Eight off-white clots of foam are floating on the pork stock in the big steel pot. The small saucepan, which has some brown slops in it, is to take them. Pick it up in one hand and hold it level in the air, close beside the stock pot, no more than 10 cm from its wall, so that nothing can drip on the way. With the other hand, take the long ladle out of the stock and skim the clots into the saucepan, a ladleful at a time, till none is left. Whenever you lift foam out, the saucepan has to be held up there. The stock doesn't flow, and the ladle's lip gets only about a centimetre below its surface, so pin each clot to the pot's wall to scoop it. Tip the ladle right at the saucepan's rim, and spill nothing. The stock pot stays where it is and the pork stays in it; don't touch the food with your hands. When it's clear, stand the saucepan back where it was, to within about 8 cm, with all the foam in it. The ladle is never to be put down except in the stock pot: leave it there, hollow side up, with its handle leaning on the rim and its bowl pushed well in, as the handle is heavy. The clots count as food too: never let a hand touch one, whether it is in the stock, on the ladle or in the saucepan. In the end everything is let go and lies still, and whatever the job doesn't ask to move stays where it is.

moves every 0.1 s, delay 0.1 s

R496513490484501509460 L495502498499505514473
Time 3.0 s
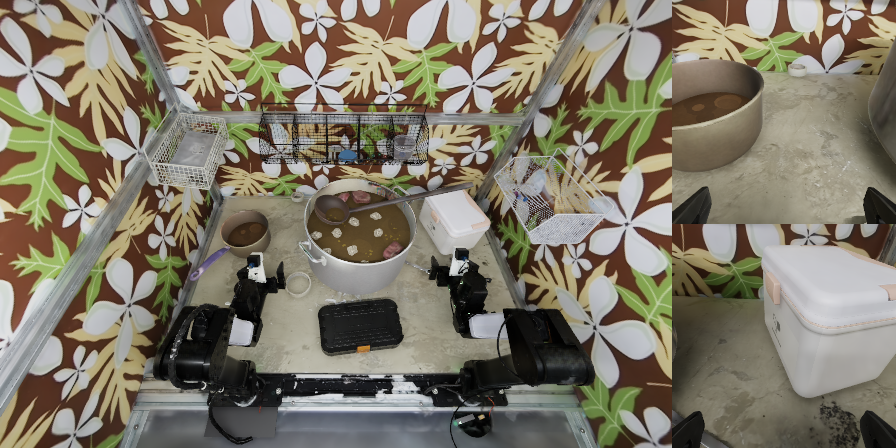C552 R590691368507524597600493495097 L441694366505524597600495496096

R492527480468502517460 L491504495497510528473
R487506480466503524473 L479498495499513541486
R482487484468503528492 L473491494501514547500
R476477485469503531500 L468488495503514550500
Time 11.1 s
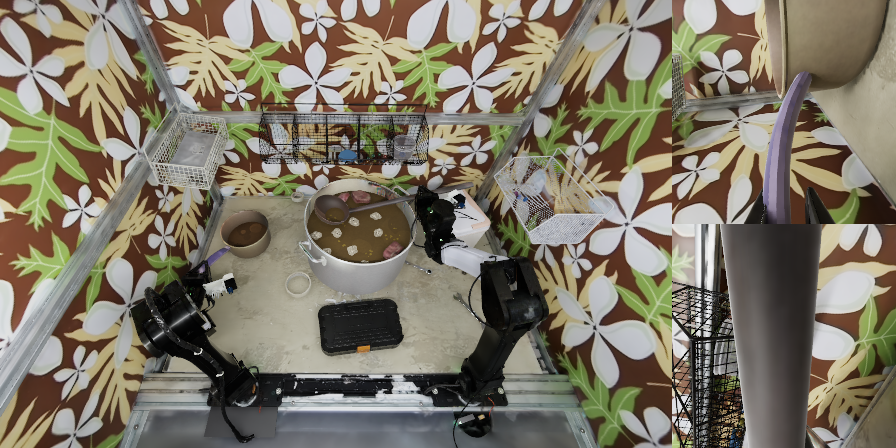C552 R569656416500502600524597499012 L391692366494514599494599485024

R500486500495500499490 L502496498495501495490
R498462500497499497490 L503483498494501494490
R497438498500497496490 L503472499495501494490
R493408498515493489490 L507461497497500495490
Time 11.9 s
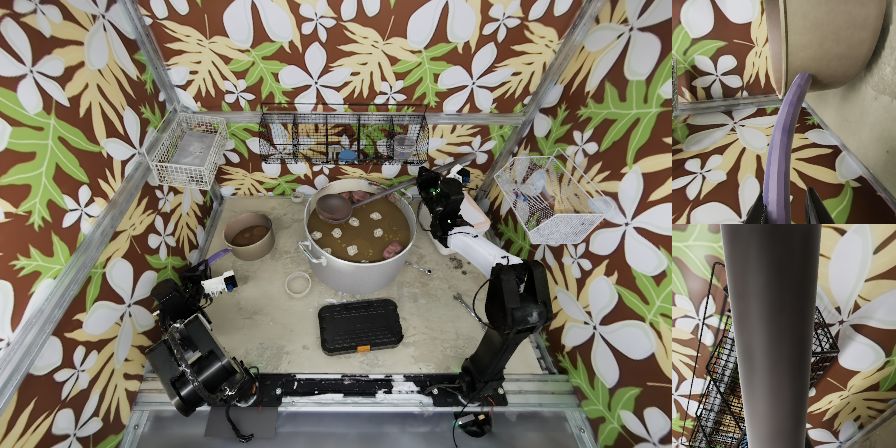C552 R566636420490496599543590508012 L397682361495526596500597474024

R475404484541486478490 L537450485506502501490
R473418480537487480490 L538454484506501501490
R473426477534488482490 L537457484507501501490
R481437477528491490490 L529458488509501501490
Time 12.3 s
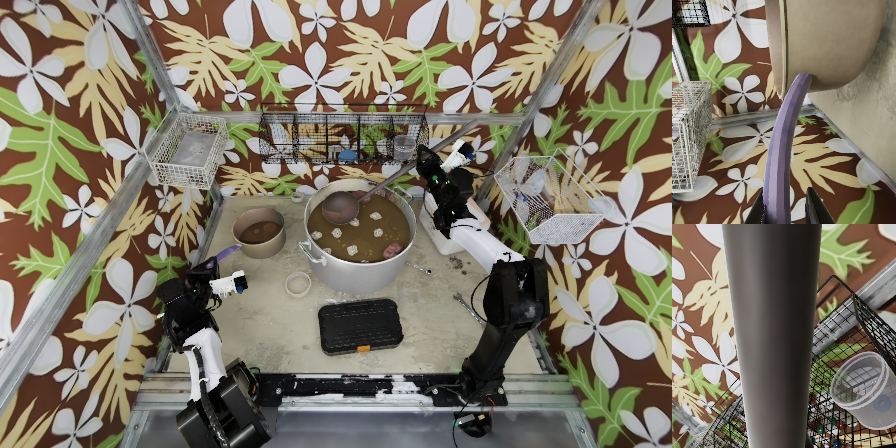C552 R559618420472473592559571539012 L411669355499523597494597477024

R488446480522494496490 L522456492512501502490
R494456483517497500490 L509461498511500502490
R498463486513498502490 L501464502511499501490
R500466488511499503490 L497465504512498501490
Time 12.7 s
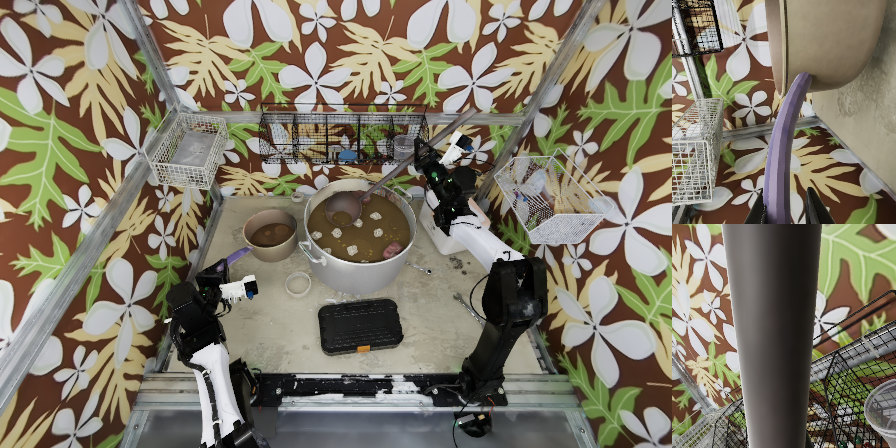C552 R555611418463465586562560551012 L419667351502524597493597477024

R501467488511499504490 L496462505513498502490
R501467488510499504490 L496459505514498503490
R501467489510499504490 L497459506514499503490
R502470489509499503490 L498459505514499504490
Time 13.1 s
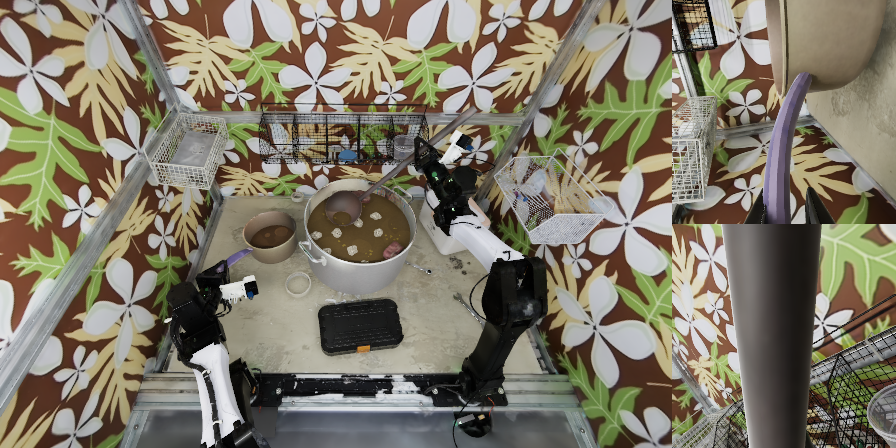C552 R555610417463463585562559552012 L418668351501525597495597475024

R501477491507499503490 L498460505514500505490
R501487494504499502490 L498464505513500506490
R501495497 L499472504511500505490
R501498499 L500481502508500504490
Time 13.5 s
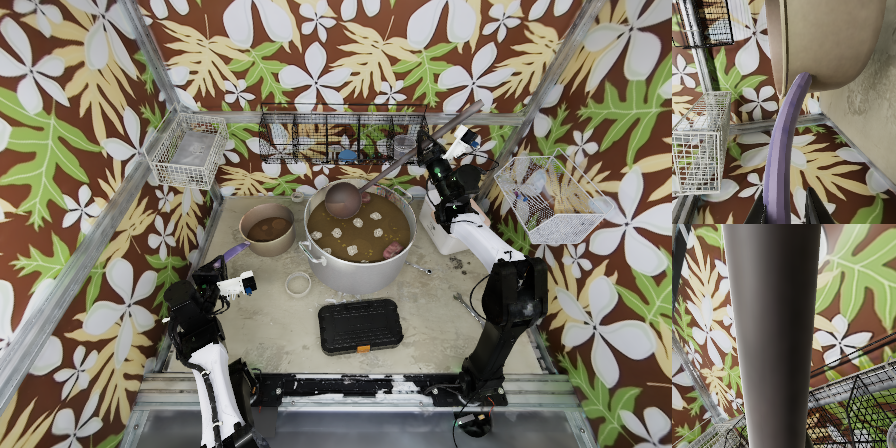C552 R555603415463456582561555557012 L418661352500519598495598481024

L500489501505500503490
L500494501503500503490
hold
hold
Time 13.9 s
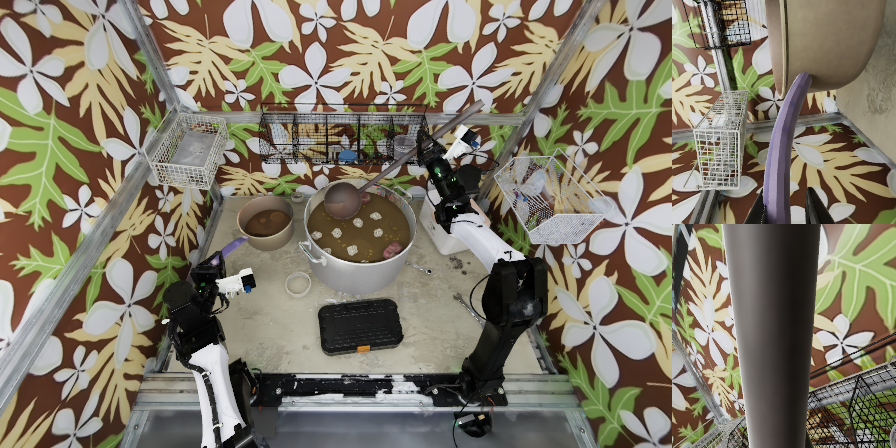C552 R555603415463456582560556557012 L418657352500513599492599487024

L499503500
L499504500
L499504500
L499504500
L499504500
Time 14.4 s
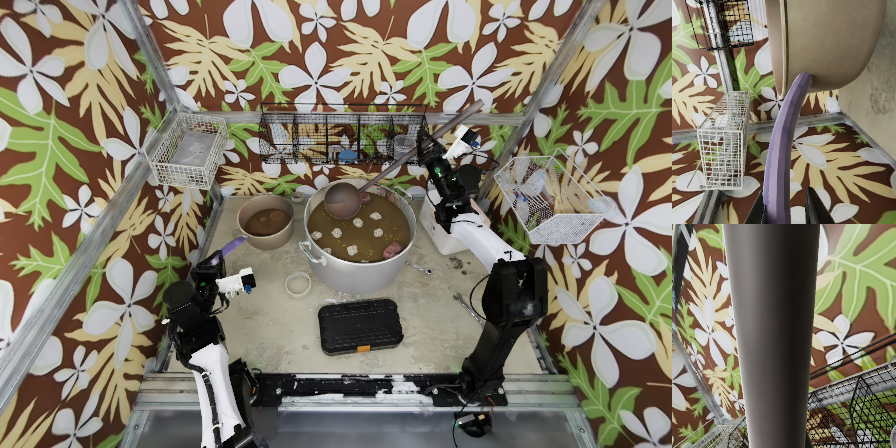C552 R555603415463456582560556558012 L418657352500512599492599488024

L499504500
L499504500
L500503500
L500503500
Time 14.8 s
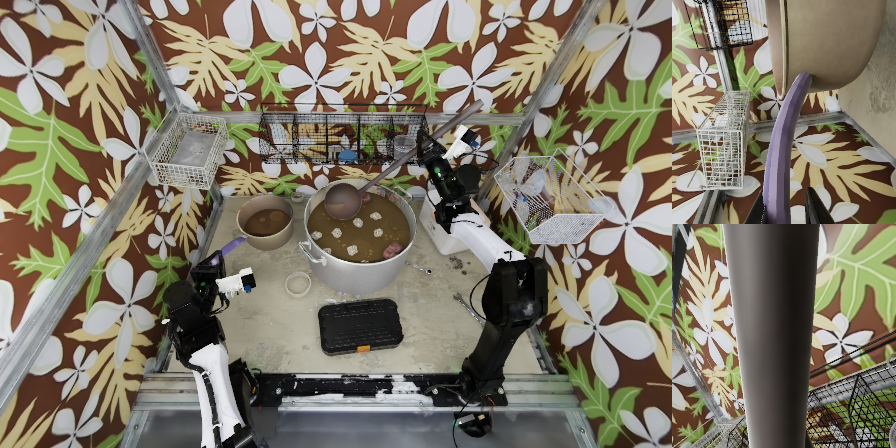C552 R555603415463457582560556557012 L418657352500512599491599488024

L500502500
R500498498 L500503500
R500499499 L500503500
R486491495505494495490 L500502500
R472484491509488489490 L500502499
R455473485516481483490 L500502499
R443472483519478479490 L500502499
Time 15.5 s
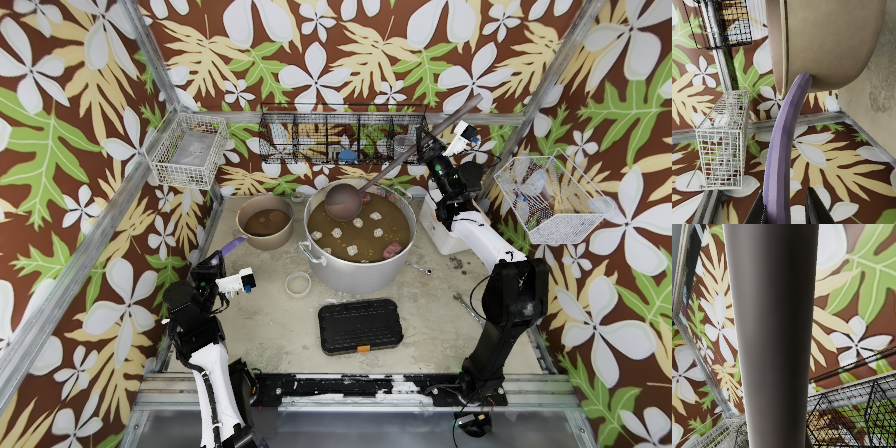C552 R552597413456453576558550564012 L418657352500512599491599488024

R434482481520477476490 L500502500
R430494480518478475490 L500502500
R431501474519481475490 L500502499
R434502469521483475490 L500502499
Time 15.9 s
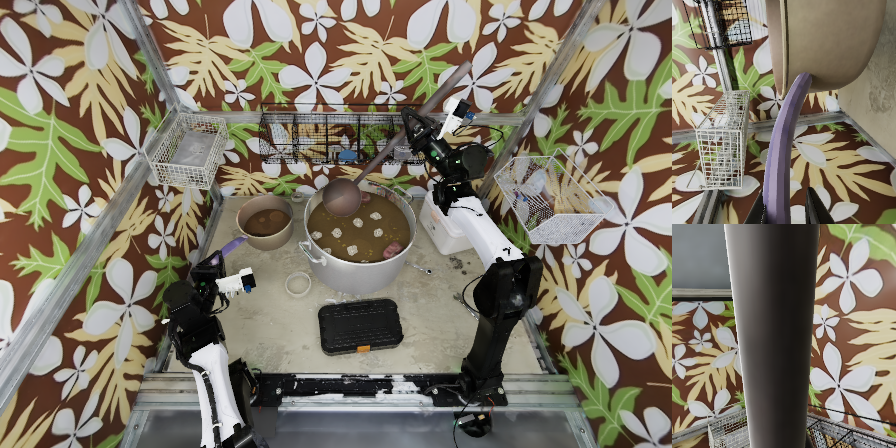C552 R535580402431446549547518586012 L418657352500512599491599488024

R445511463523488480490 L501502500
R454519460523491484490 L501502500
R469538474514496490490
R483545481508500494490
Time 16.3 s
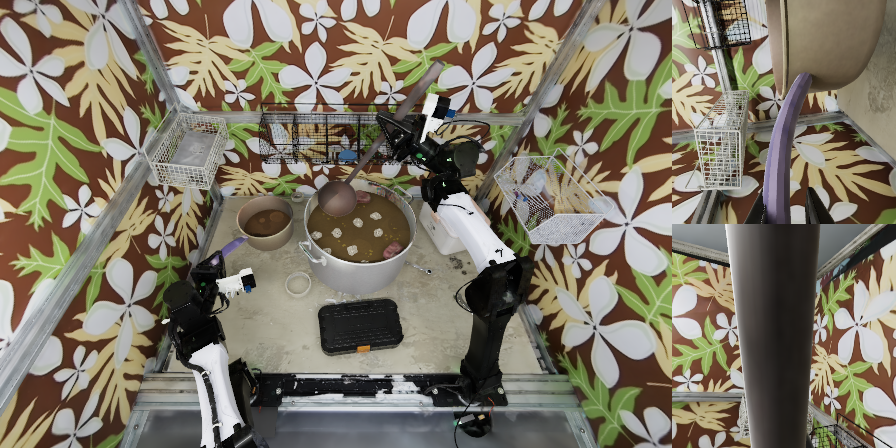C552 R519578387416451523533488594012 L418657352500513599491599487024

R492543494501502496490
R495536503498502497490
R496522504497504499490
R496516502497505499490
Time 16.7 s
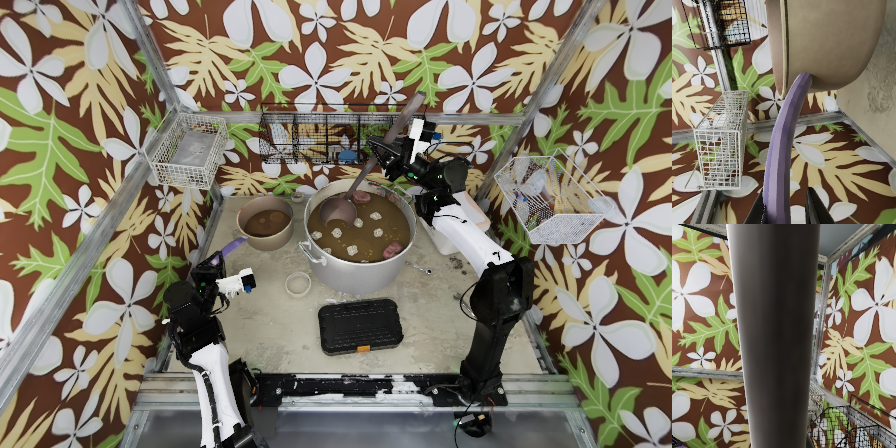C552 R516589383413455521530485594012 L418657352500513599491599487024

R496514494496508499490
R495513487495510499490
R495513482494514499490
R494512481494517499490
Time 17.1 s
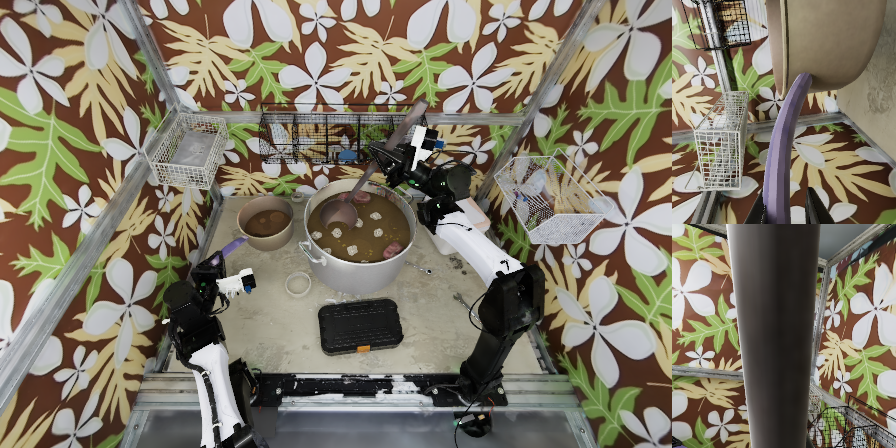C552 R516588377414455524534484593012 L418657352500513599491599487024

R497514484494525499490
R500517488495533499490
R500520486495541498490
R500521483496547496490
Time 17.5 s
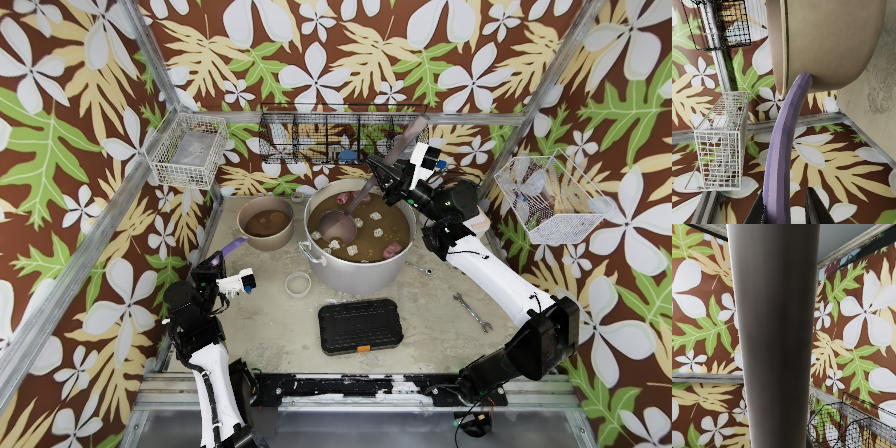C552 R514587363420454538549486586012 L418657352500513599491599487024

R494520480496545495490
R491520480496542495490
R485521485496531495490
R479524488496520494490
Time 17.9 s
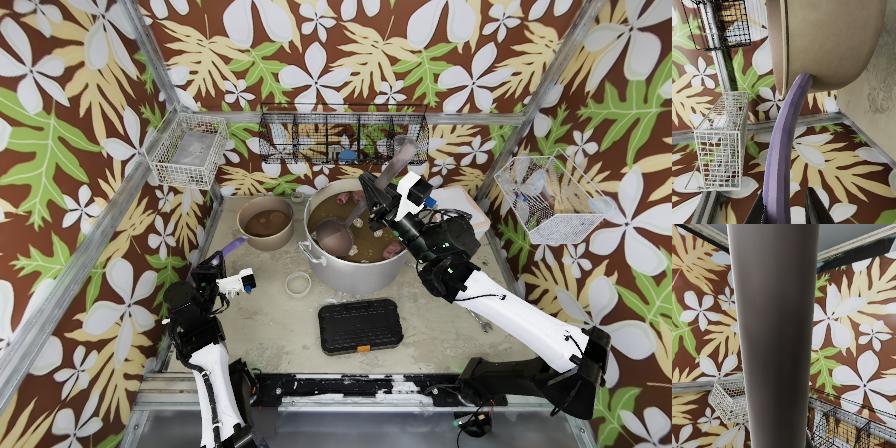C552 R508584348436452560573488567012 L418657352500513599491599487024

R480525493496510495490
R480524494497503496490
R481524497496498498490
R479525497495494499490
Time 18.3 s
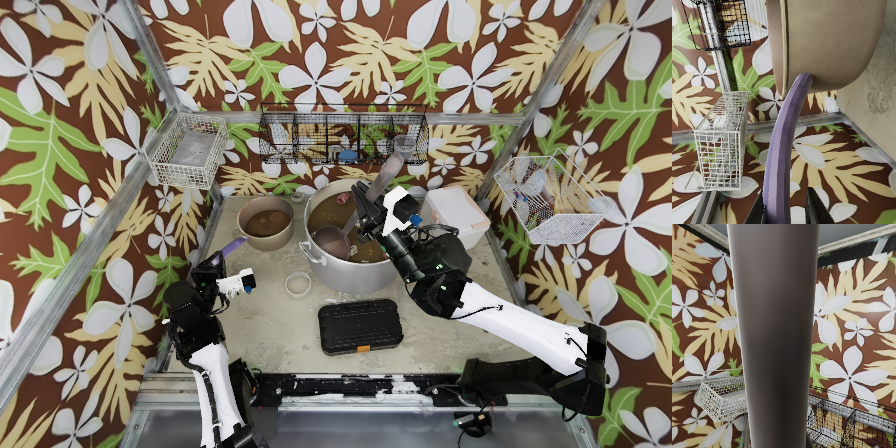C552 R506585343443453568580489559012 L418657352500513599491599487024

R481527503492492500490
R483528507489490501490
R497530526481489507490
R511531544474488512490
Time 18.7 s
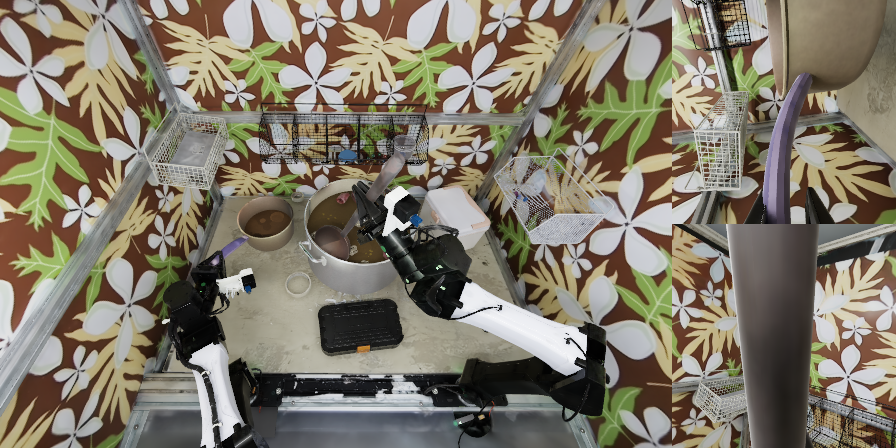C552 R506585344444453569580491559012 L418657352500513599491599487024

R522534555471488515490
R526536558470489515490
R521531551474491512490
R517524544478493509490
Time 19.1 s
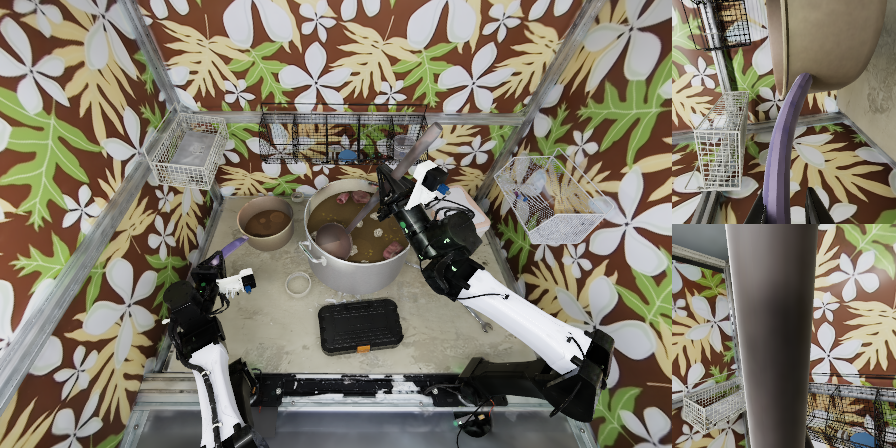C552 R521588361453459578580517558012 L418657352500513599491599487024

R512514537485494506490
R512507535489495504490
R507495524498497498490
R504485516506499493490
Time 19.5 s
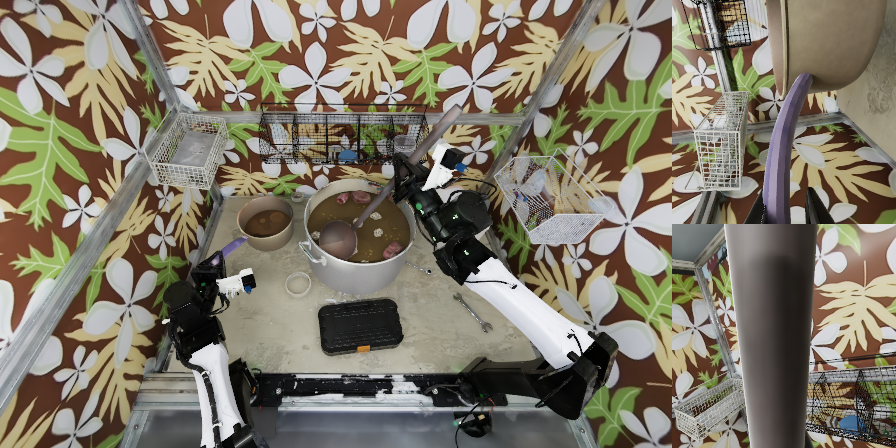C552 R530588371456465583578530555012 L418657352500513599491599487024

R500483510509500492490
R500484509509501492490
R497496510506501493490
R494506511502501494490
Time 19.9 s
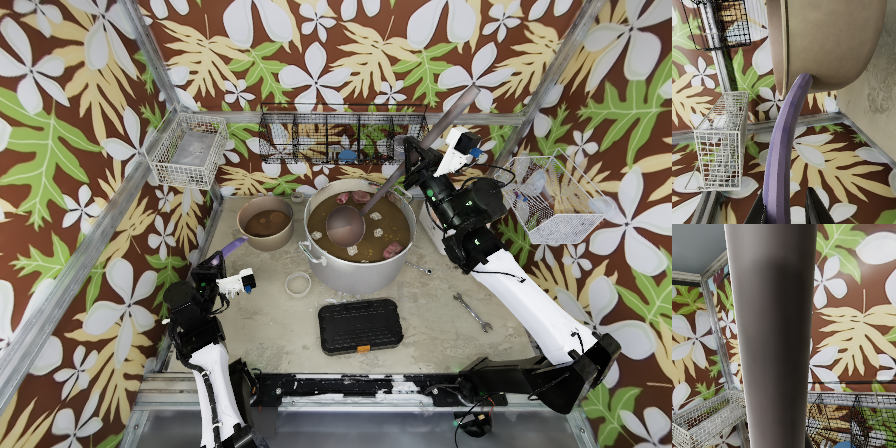C552 R534579372455459580579524556012 L418657352500513599491599487024

R492512512500500495490
R492513512499500496490
R492513512499500496490
R492513512499500496490
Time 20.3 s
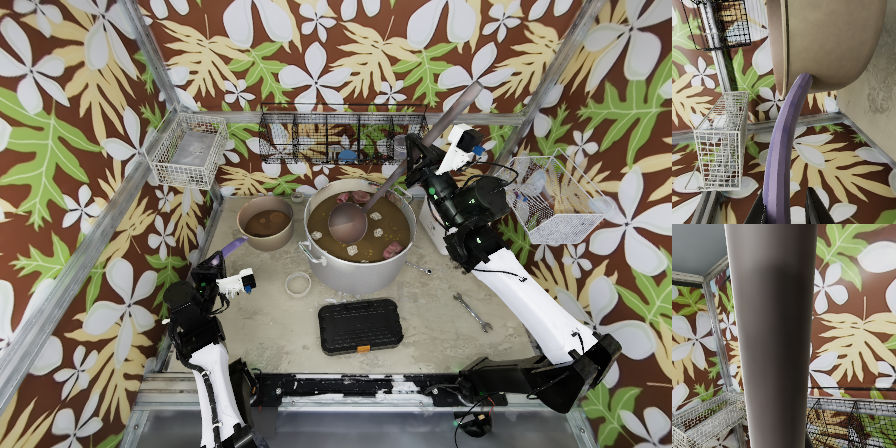C552 R534578372455459579580522557012 L418657352500513599491599487024

R493511511500500497490
R497506506
hold
R502496498
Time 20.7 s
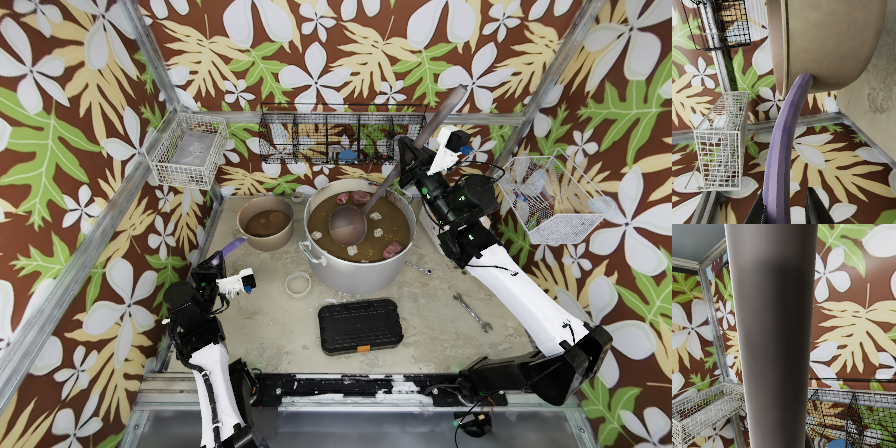C552 R532582376453462580580520556012 L418657352500513599491599487024

R502497497
R501499498
hold
R500502499
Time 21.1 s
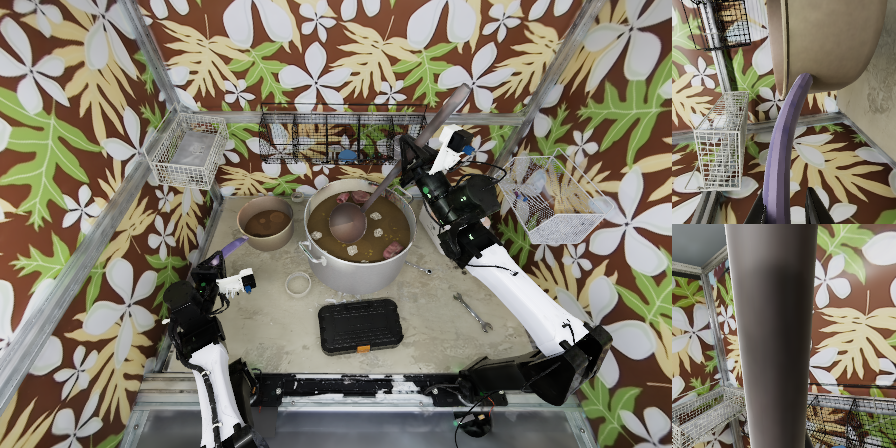C552 R532581375454460579580519557012 L418657352500513599491599487024

R500503500
R500503500
R500503500
hold
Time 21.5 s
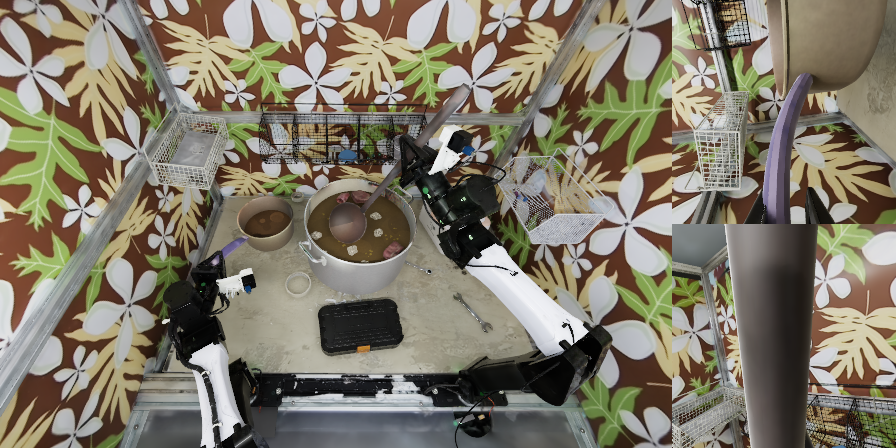C552 R532581375454460579580519557012 L418657352500513599491599487024

hold
hold
R501499499
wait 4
R505493503502502496490
R509487506505503493490
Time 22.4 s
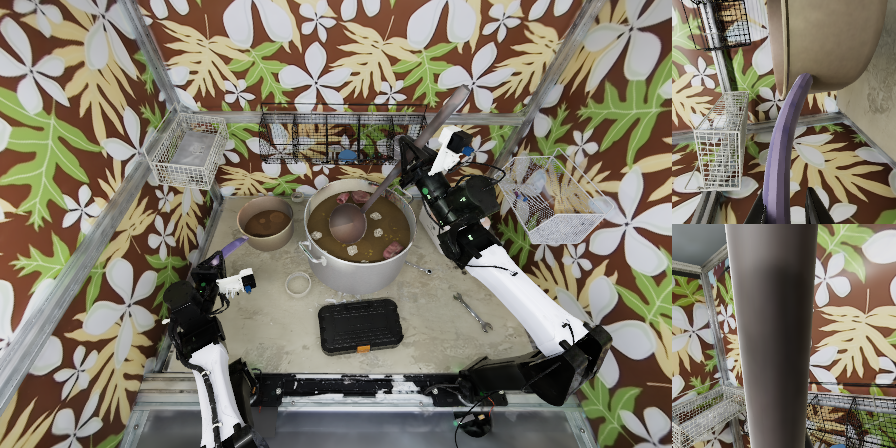C552 R532581375454460579580519557012 L418657352500513599491599487024

R516477512508506492490
R519467515511508492490
R515470516510507494490
R510482517506505495490
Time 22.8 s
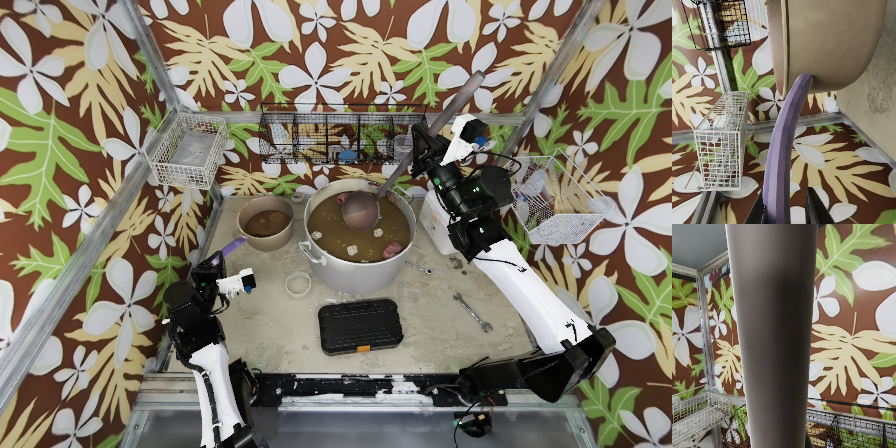C552 R539573377456456578584510553012 L418657352500513599491599487024

R502496516501502496490
R496503514499501497490
R494505511
R494505510
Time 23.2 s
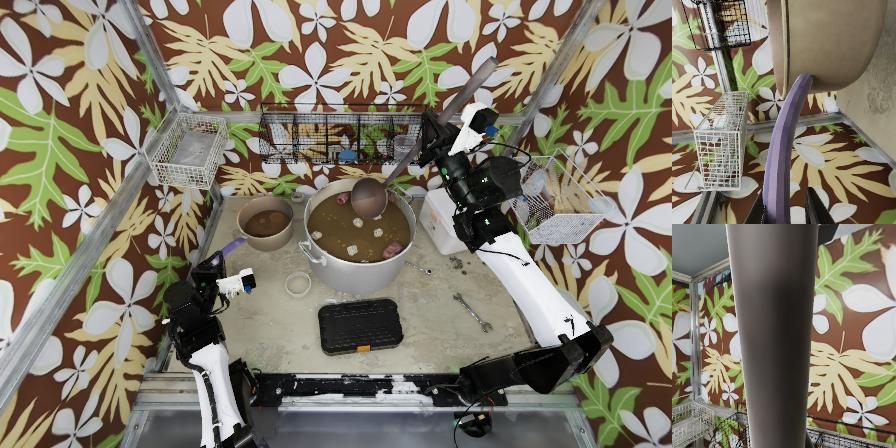C552 R542570379458453578586506550012 L418657352500513599491599487024

R495504509
R495504509
R496503508
R497502505
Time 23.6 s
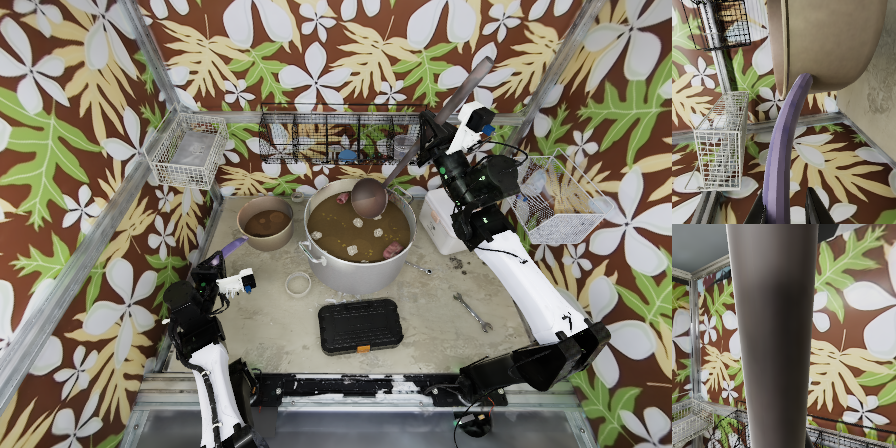C552 R541571381458454578586505550012 L418657352500513599491599487024

hold
R500498499
R501497498
R501498498
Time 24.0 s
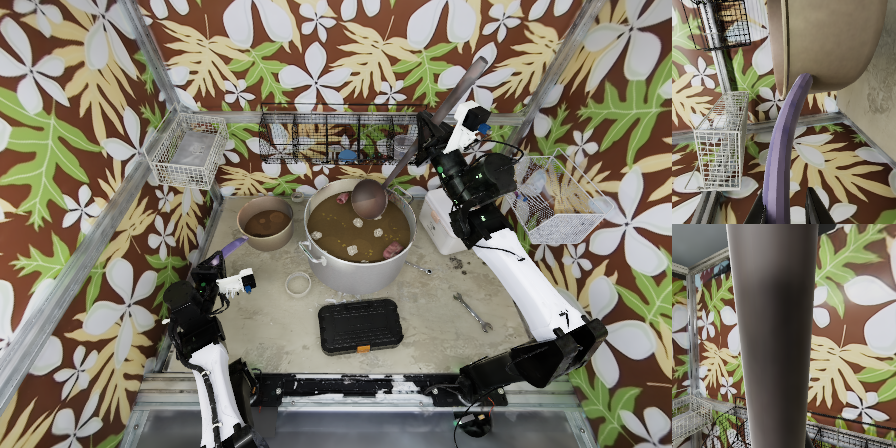C552 R541571382457456579587505550012 L418657352500513599491599487024

R501498499
R500498499
R500498499
R500498499
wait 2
R500499495502513499490
R499499490504525498490
R482503478504533497490
R470508469504537496490
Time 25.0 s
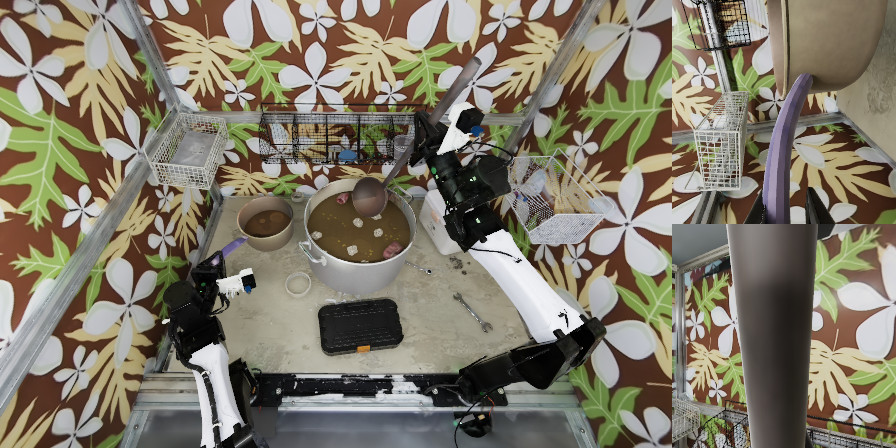C552 R538571380465454582591502541012 L418657352500513599491599487024

R459514467502536495490
R455518472500536495490
R447526483498533494490
R439529488496528492490
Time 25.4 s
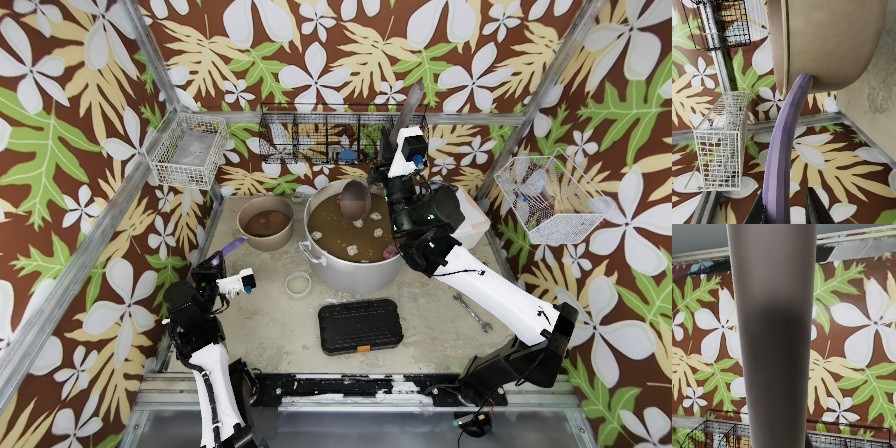C552 R518572367485450585599497515012 L418657352500513599491599487024

R445529489498519492490
R452527487501511492490
R465525490502505493490
R470522492502502493490
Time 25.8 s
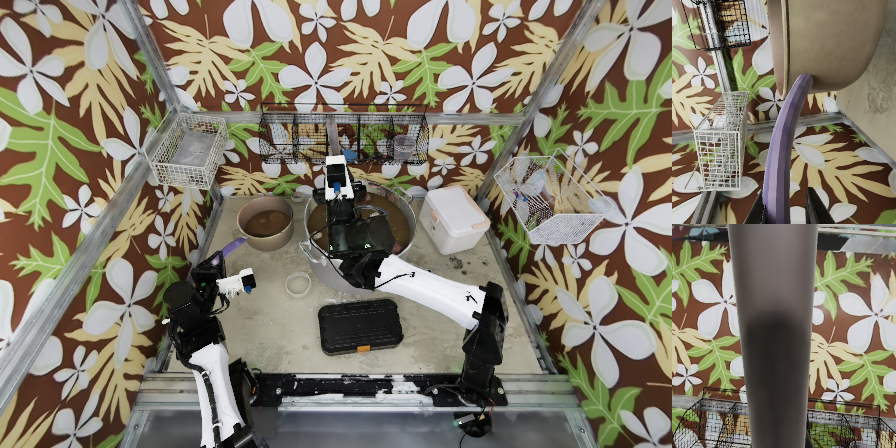C552 R496583364496453588599489499012 L418657352500513599491599487024

R477524496500500493490
R481527499498499492490
R481522500498498493490
R477521500498498492490
